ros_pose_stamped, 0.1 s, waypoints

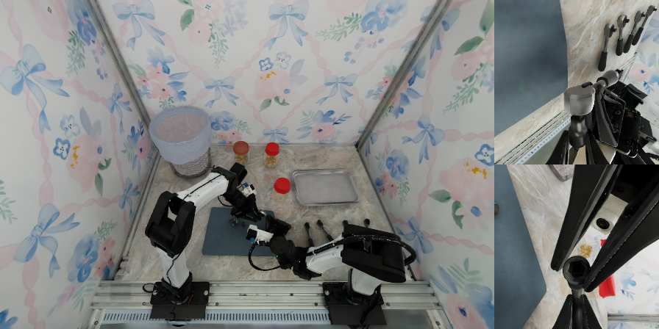R 244 -16 110, 94 26 -22, 30 -30 91, 10. L 235 34 134, -34 -65 -68, 3 -73 68, 15. Camera -117 74 901, 63 0 -78, 0 -100 1
right_pose: {position: {x: 0.2441, y: -0.0157, z: 0.1102}, orientation: {x: 0.582, y: 0.523, z: 0.557, w: 0.279}}
right_gripper: {position: 0.0100}
left_pose: {position: {x: 0.2351, y: 0.0338, z: 0.1335}, orientation: {x: 0.915, y: -0.048, z: -0.168, w: 0.364}}
left_gripper: {position: 0.0151}

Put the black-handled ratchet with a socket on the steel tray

right_pose: {position: {x: 0.2443, y: -0.0154, z: 0.1105}, orientation: {x: 0.585, y: 0.520, z: 0.557, w: 0.277}}
right_gripper: {position: 0.0000}
left_pose: {position: {x: 0.2444, y: 0.0316, z: 0.1311}, orientation: {x: 0.916, y: -0.048, z: -0.162, w: 0.363}}
left_gripper: {position: 0.0000}
